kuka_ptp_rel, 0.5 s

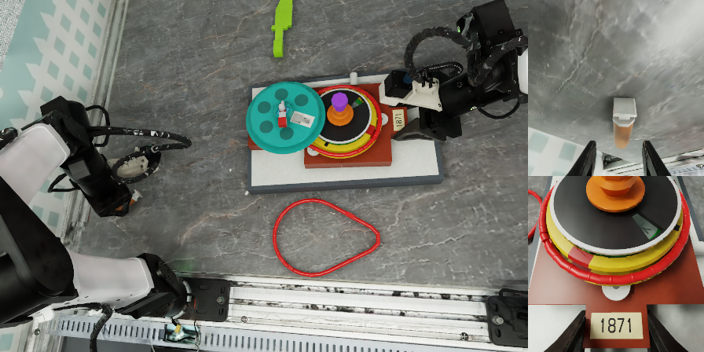R joints 17 109 62 -28 -43 -68, 318 -85 50, -3 71 -71, 100 3 -1, 50. L joints 28 86 44 -50 -14 76, 168 445 32, -16 19 -97, -73 -69 -2, 38. Camera -1 3 712, 31 21 -93, 7 -98 -20

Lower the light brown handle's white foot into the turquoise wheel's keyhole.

R: GRIP(9.2)
L: PTP_REL {A1 0.36, A2 0.63, A3 -1.08, A4 1.78, A5 -0.02, A6 0.34}
L: GRIP(37.5)
